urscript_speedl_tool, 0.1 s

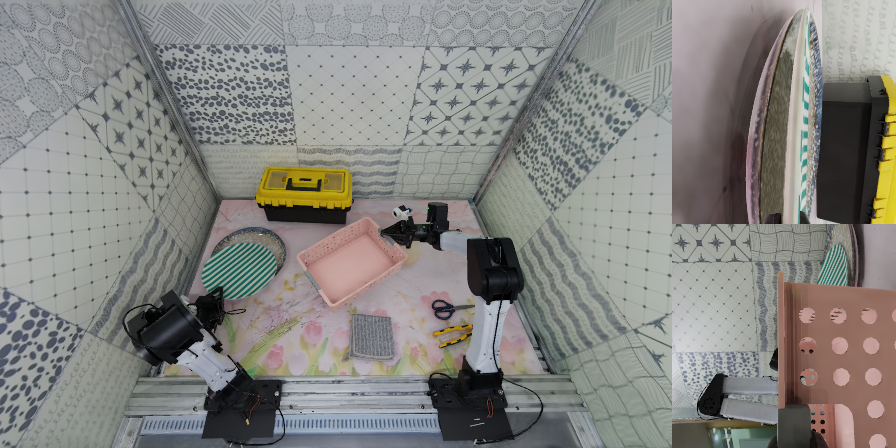R 168 732 560, -100 3 0, 3 100 -1, 14. L -374 834 397, 3 30 95, 10 -95 29, 3. Camera 882, 0 77 63, 100 -1 0

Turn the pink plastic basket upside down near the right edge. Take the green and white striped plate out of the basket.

speedl(in_tool([0.000, 0.000, 0.000, 0.00, 0.00, 0.00]), a=5) # right
rq_move(255) # right
speedl(in_tool([0.004, 0.008, 0.004, 0.00, 0.00, 0.00]), a=5) # left
rq_move(255) # left
